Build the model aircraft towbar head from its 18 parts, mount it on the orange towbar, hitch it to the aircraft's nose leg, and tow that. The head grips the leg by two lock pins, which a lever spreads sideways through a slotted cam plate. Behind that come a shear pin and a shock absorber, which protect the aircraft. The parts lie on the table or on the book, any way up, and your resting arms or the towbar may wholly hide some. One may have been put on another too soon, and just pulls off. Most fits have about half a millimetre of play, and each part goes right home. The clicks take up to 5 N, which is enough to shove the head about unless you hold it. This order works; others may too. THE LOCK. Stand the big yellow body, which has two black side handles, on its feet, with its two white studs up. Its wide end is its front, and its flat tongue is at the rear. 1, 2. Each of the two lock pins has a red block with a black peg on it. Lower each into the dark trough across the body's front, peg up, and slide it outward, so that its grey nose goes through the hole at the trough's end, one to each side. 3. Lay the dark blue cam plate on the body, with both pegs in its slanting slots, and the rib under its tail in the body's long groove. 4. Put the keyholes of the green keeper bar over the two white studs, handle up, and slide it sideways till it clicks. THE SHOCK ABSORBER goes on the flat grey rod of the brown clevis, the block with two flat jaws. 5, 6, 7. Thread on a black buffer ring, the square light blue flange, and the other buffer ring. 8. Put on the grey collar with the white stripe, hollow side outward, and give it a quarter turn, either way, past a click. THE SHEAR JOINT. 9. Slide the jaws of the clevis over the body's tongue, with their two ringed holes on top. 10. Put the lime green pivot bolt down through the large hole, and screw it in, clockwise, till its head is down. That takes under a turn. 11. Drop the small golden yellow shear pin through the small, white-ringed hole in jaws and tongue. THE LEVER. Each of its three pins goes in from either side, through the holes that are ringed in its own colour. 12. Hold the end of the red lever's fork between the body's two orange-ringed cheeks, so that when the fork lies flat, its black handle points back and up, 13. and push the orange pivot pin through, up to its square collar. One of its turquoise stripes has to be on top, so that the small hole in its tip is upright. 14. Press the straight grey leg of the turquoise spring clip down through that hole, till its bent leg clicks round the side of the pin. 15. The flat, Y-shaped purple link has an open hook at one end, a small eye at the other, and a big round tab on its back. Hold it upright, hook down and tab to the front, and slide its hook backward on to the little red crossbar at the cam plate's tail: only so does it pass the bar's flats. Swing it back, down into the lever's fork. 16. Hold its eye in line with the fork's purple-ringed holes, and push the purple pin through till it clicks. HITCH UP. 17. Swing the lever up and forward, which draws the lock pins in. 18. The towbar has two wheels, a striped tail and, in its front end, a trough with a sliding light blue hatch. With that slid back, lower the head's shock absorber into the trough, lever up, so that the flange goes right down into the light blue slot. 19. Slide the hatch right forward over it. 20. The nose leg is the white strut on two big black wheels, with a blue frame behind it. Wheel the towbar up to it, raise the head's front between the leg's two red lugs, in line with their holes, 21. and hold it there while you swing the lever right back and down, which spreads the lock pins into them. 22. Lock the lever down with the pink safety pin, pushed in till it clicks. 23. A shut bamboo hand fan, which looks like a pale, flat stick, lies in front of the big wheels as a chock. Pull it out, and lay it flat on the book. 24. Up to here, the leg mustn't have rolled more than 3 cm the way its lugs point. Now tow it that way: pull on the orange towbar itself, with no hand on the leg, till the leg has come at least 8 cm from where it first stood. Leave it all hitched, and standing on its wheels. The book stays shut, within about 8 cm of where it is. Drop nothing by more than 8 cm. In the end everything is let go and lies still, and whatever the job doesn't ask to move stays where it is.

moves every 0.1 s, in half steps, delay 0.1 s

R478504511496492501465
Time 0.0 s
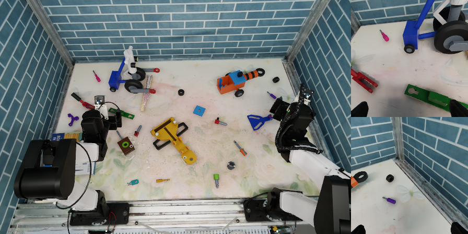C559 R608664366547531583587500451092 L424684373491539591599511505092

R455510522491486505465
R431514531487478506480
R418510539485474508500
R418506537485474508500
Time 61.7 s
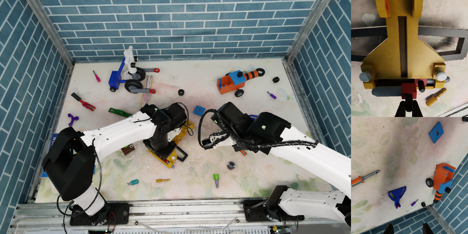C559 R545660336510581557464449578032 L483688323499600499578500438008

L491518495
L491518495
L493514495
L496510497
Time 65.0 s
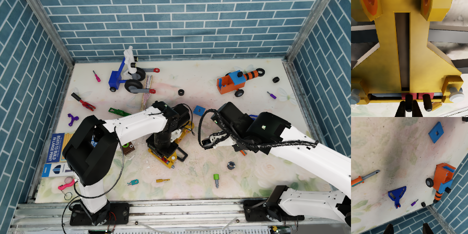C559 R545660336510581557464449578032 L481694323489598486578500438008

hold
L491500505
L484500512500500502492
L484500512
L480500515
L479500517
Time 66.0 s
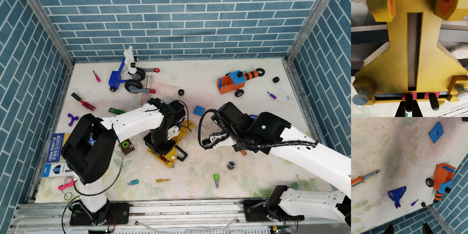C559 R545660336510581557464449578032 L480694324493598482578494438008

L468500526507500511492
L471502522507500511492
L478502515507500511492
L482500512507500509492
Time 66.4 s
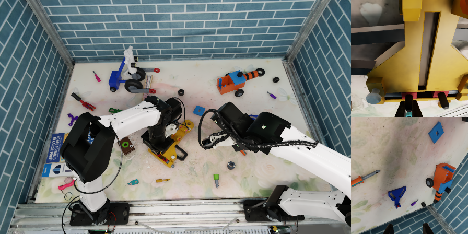C559 R545660336510581557464449578032 L477694327492598482578495438008

L484500510505500509492
L484500510505500509492
L487500508505500507492
L491500505
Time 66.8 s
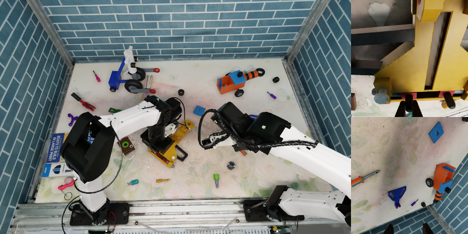C559 R545660336510581557464449578032 L475694328488598485578500438008

hold
L503498496
L505498495
L505498495
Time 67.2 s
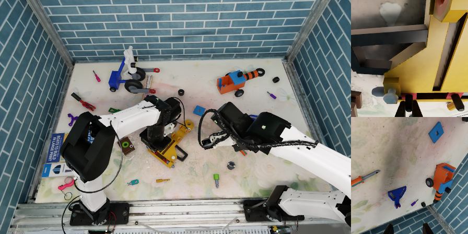C559 R545660336510581557464449578032 L475694328487598486578501438008

L505498495
L503498494
L503498494
L503498496
L503498496
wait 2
L505498495496500499492
L509498491
L509498491
L509498493
L507498495
L505498497
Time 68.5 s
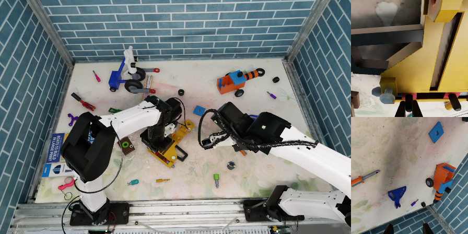C559 R545660336510581557464449578032 L476694328488598485579501438008

L505498497
L505498497
L504498499
hold
hold
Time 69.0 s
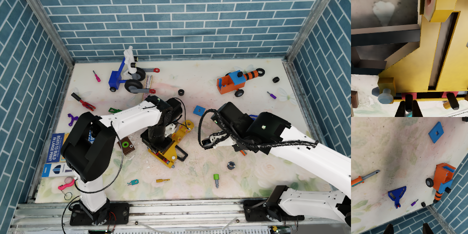C559 R545660336510581557464449578032 L476694328488598484579500438008

hold
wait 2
R500500500500500500509 L500500500500502500514
R500500500500500500509 L500500500500502500511
R500500500500500500505 L500500500500502500509
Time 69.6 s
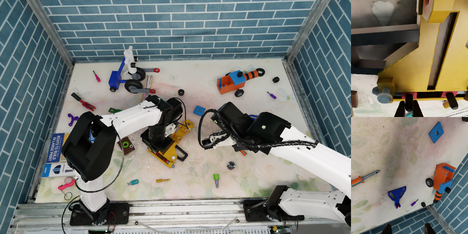C559 R545660336510581557464449578040 L476694327487598483579500438019

L501502504
L503502506
L503502506
R506506513499502496500 L505484507
R514510526495504491500 L505468507
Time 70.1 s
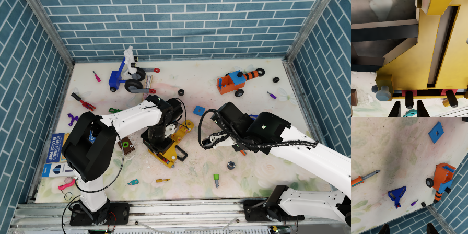C559 R545660336510581557464449578040 L476694327487598483579500438019

R528520548490508486500 L494450513507496495500
R534522563486508484500 L480440513509492491500
R537522570486506486500 L463434517518486486500
R537524568486504488500 L452426526527482480500
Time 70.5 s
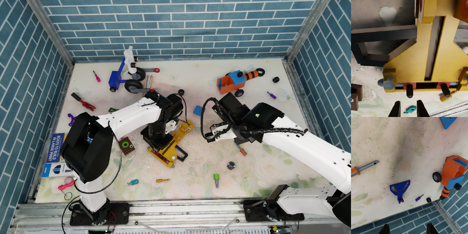C559 R554665346525584549466460585040 L475685330492599489581499441019

R524518548489500492500 L459444520525484483500
R526520546487500492500 L457458518524484485500
R532522547487500494500 L457466520527484484500
R529518540488500496500 L463474519524486487500
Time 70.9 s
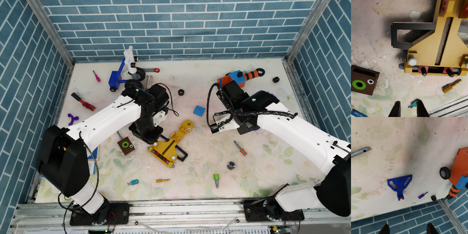C559 R559669352531585543467468589040 L469679332500600498585499447019

R537524541486500496500 L460464523531484484500
R539526542484500496500 L460460527535482483500
R531522537488500496500 L460472523528484486500
R539528536486502496500 L458466522532482486500
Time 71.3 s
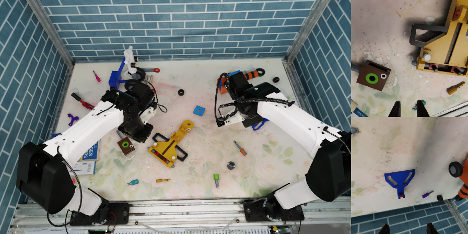C559 R568674359536587534470476592040 L462673334508599512590499456019

R544530534484500498500 L458466522536484485500
R536524531486500498500 L463472519530486488500
R544530530486502500500 L459466520534484487500
R547532527484500500500 L458464522538482487500
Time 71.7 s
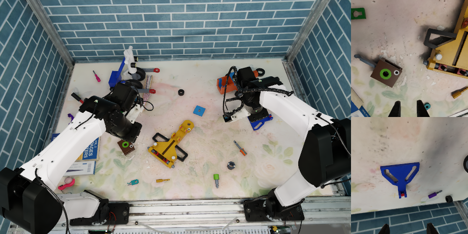C559 R576678363539588527472484595040 L456668335512596526593498463019

R537528523488500500500 L463474517532484490500
R547532523486500500500 L461466517536484489500
R544532520486500502500 L461466519538484489500
R540528520486500502500 L461474517533484493500
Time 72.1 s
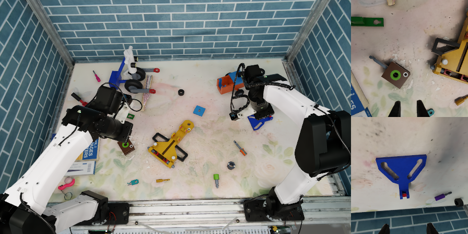C559 R584682366541589521475489596040 L451665335514592538595498470019

R538528515488500502500 L466470515533486493500
R529524510488498502500 L471474518531488494500
R525522508489498505500 L469478516529486494500
R523520507491498505500 L473478516527488496500
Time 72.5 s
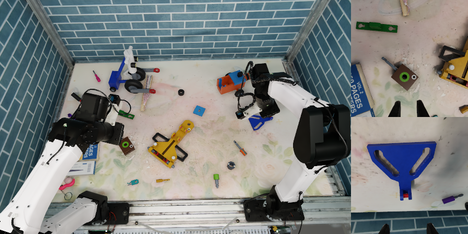C559 R591686368542590515477495597040 L445661335513586550597498477019

R517518506492498503500 L479480517525490495500
R511516506494498503500 L481482518523492497500
R507516505494498503500 L484484516521492497500
R510514503494498503500 L484482514521492497500
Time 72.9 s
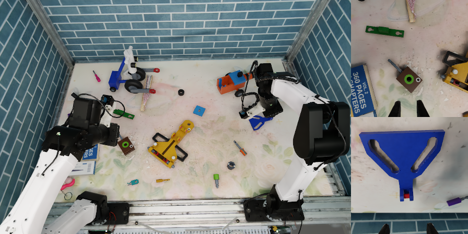C559 R594688368542590513477497597040 L443660335513583555598498480019

R512514504494500503500 L484482514521492497500
R512514504493500505500 L482482514520492499500
R506512503493498505500 L486486514518494499500
R500510500495498503500 L490488515516496498500
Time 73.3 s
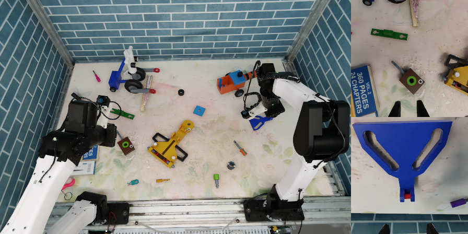C559 R597689369542590511478498598040 L442659335512580558598498482019

R496506499495498503500 L492490515514496500500
R494506499 L494490515512498500500
R494506499 L496490516512498500500
R494506499495498503500 L496490516512498500500
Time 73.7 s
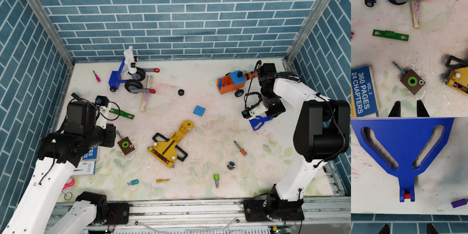C559 R597689369541590511478498597040 L441659336512579560598498483019

R494506497 L496490514510498499500
R496504497 L497492510508498499500
R498504498 L497494506
hold
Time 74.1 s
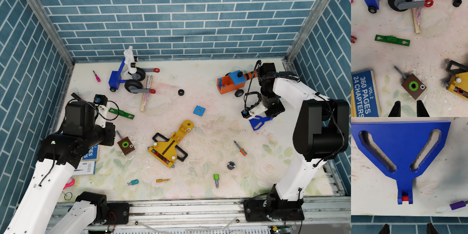C559 R596690370540591511477499597040 L441657337512577563599498483019

hold
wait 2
R505516497
R509530495
R511540495498502498500
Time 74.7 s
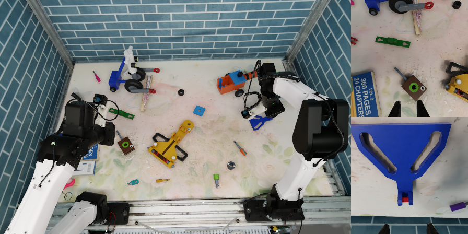C559 R596691369540591510477500597040 L441657337512576564599498483019

R511540493
R510534499
R510528501
R512526502
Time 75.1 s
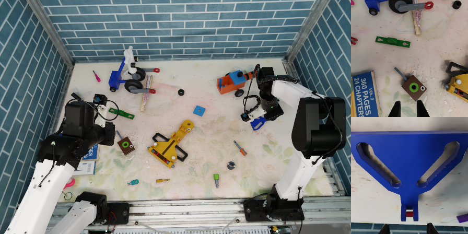C559 R597695369540591508477501597040 L441657337512576564599499483019

R510526499
R510526497
R510526499
R510522497
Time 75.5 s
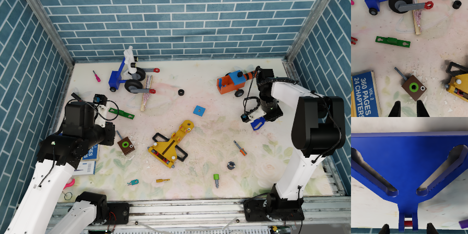C559 R598698369540591509477501597040 L441657337512576563599499483019

R508518497
R506512497
R505510497
R505510495
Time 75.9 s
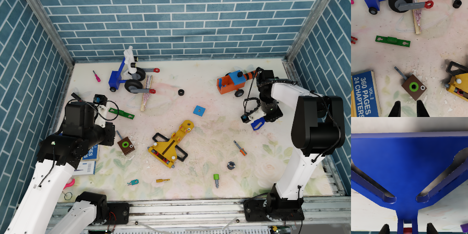C559 R598699369540591509477500597040 L441657337512577563599499483019

R505510495
R505508495
R504504499
hold
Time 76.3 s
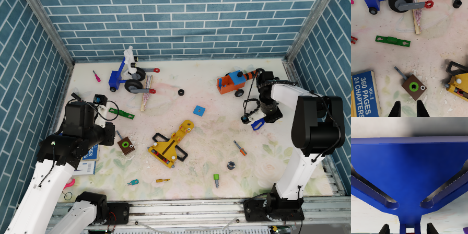C559 R599701369541591509478500597040 L441657337512577563599499483019

hold
hold
R502500498500500498467
R502498498500500498467
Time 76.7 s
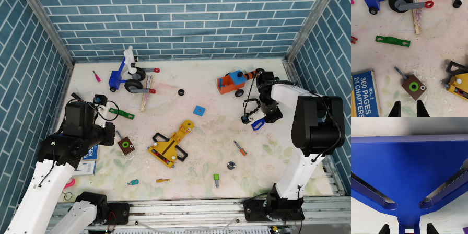C559 R599701369541591509478500597024 L441657337512577563599499483019

R500498498500500498483
R500498498500500500489
R500498498500500500489
R500498498500500500489
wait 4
R492474503
R483450508500496500490
R449426519502490502490
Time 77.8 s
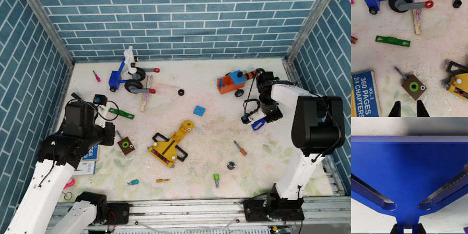C559 R599700368541591508478502597020 L441657337512577563599499483019

R417408533506486503490
R394418536508482503490
R391438525505484505490
R403456513501488504490
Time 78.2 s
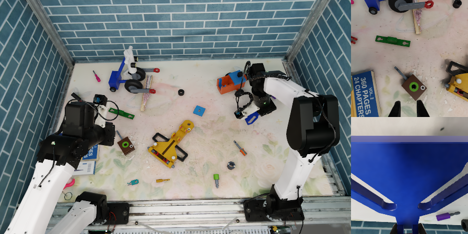C559 R585691374540591514467500594020 L441657337512577563599499483019

R408468507499490506490
R404480509499490506490
R400492504497488506490
R429498502497494506490
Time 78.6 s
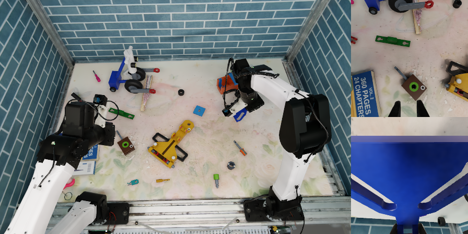C559 R572687375538591517459499591020 L441657337512577563599499483019

R428496498499494506490
R421492499499494508490
R403492499499490508490
R419494499499492508490
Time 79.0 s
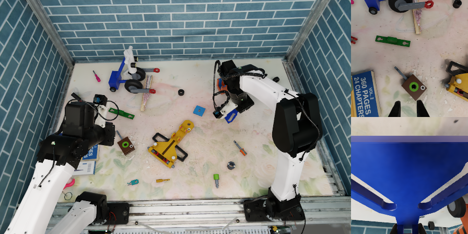C559 R559686375536591520453500588020 L441657337512577563599499483019

R420496491499492508490
R421496487497492508490
R407494487497490508490
R394494481497488508490
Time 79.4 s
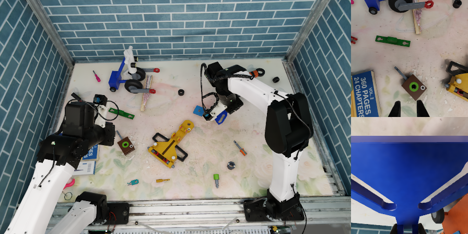C559 R548686373534592522447500585020 L441657337512577563599499483019

R391496473497488508490
R398496467495490507490
R402496464495490507490
R404494462495490507490
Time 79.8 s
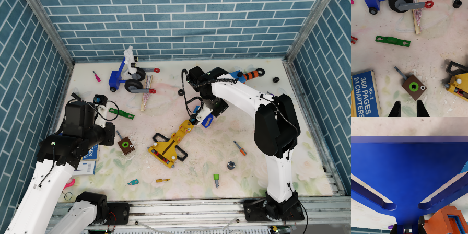C559 R533686369531592524440500580020 L441657337512577563599499483019

R414496462495492505490
R415496458495492505490
R416498454495492505490
R425498457495494505490
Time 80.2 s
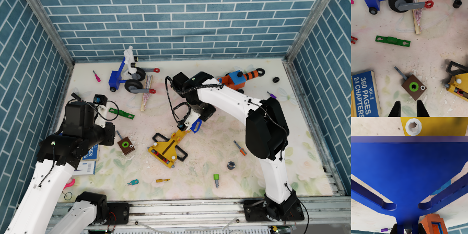C559 R521685363529592526434500575020 L441657337512577563599499483019

R424498453495492505490
R422496449495492505490
R435496457495494505490
R432498450495494505490
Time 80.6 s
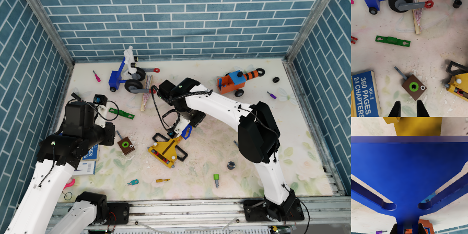C559 R512685358526593527429499571020 L441657337512577563599499483019

R433498446493494505490
R442500453494496503490
R437500445494492503490
R438500439494492503490
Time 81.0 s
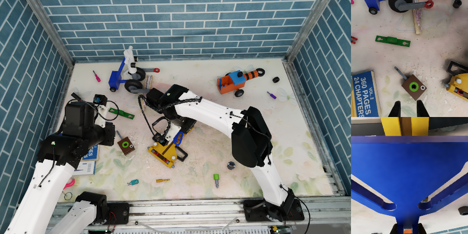C559 R503685350524593528425500566020 L441657337512577563599499483019

R449500446494494503490
R451500449495496503490
R458502454495498503490
R460504456495498503490
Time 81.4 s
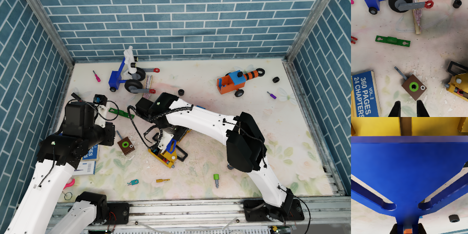C559 R497685345523593528423500563020 L441657337512577563599499483019

R461504458494498503490
R469502465494498503490
R477508475495500503490
R485512480
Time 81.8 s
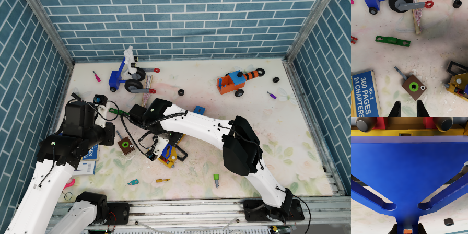C559 R493685341522593529421500561020 L441657337512577563599499483019

R486518482
R484524482
R482524481495502503490
R480524481495500505490
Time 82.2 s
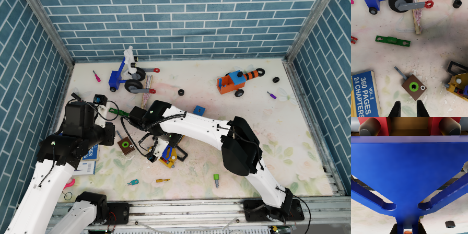C559 R494687340523593528421501561020 L441657337512577563599499483019

R480522483495500505490
R482518483495502503490
R482510485497502506490
R482508485
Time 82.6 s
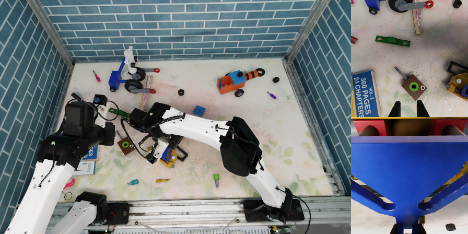C559 R493689340523593528421501561020 L441657337512577563599499483019

R484508486
R484506486
R488506488
R491506493
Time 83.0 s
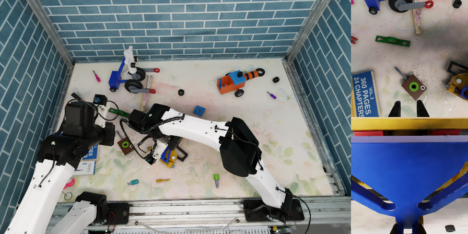C559 R492690338522594527421500561020 L441657337512577563599499483019

R494502499
R496498501
R498496502
R497496504
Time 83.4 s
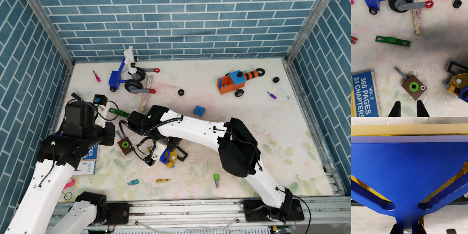C559 R492690338522594527421501562020 L441657337512577563599499483019

R497496504
R498496502
hold
hold
hold
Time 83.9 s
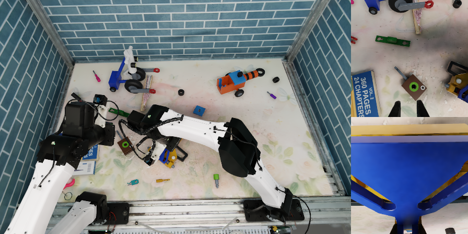C559 R491690338521594527421500562020 L441657337512577563599499483019

R500502500
R500504500500498498490
R500508500
R500510500
R500512500
R500514498
R502518498
R505520497
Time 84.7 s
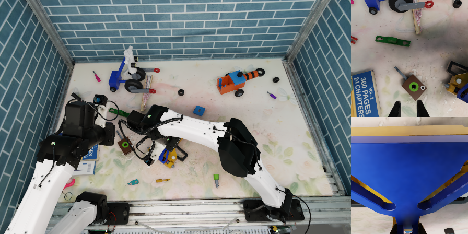C559 R490690338520594527421498562020 L441657337512577563599499483019

R507520495
R507516495
R507514495
R507512495
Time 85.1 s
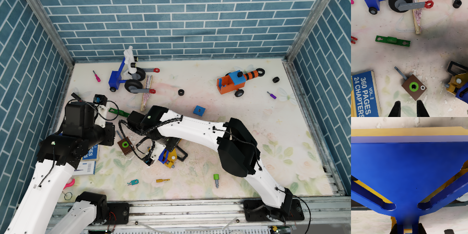C559 R490691338520594528421498562020 L441657337512577563599499483019

R507512495
R507512495
R507512495
R507512495
R507510495
R507510495
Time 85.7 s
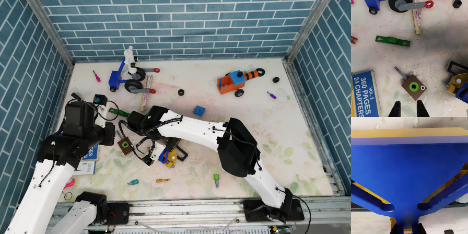C559 R490691338520594528422498562020 L441657337512577563599499483019

R507510495
R509496495501500496490
R509484495503502496490
R509480495
R509476495
R509478495
R506478497
R504480501
R503484505
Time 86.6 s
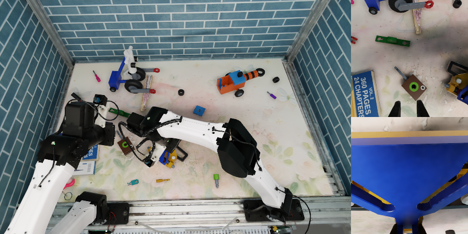C559 R491691337521594527421500562020 L441657337512577563599499483019

R503486505
R503490505
R503490505
R501490504
R501488504
R501490504
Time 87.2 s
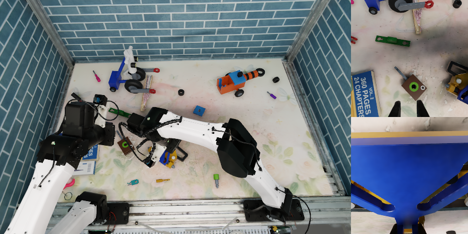C559 R491692337522594527421501562020 L441657337512577563599499483019

R501490504
R499488506
R499486506
R499484506
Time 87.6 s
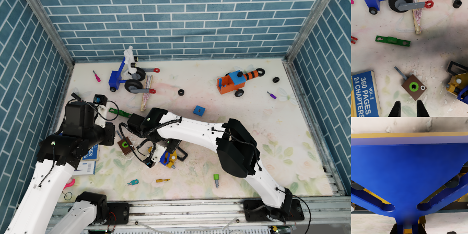C559 R491692337522594527421501562020 L441657337512577563599499483019

R499484506
R499484506
R499486506
R499486506
R499486504
R499486504
R497486504
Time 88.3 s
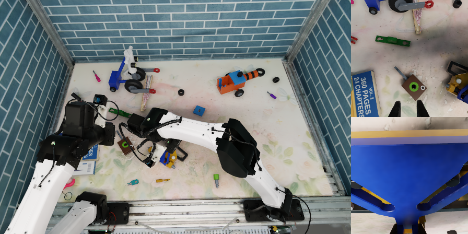C559 R492692337522593528422500562020 L441657337512577563599499483019

R498488502
R498490502
R500492500
R500494500
